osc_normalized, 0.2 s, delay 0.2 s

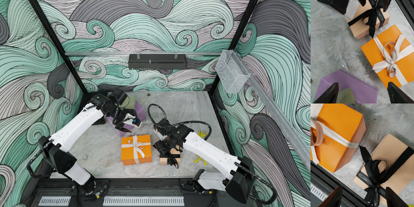R 170 -107 159, 18 25 -95, 58 -81 -11, 67. L 260 60 244, 3 -50 -87, -87 42 -27, 76. Camera -129 -65 882, 65 0 -76, -1 -100 0

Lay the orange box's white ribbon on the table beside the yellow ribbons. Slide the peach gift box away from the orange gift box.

[-0.065, -0.050, -0.007, -0.008, 0.004, -0.049, -0.47, -0.063, -0.056, -0.015, 0.023, -0.011, -0.062, -0.65]
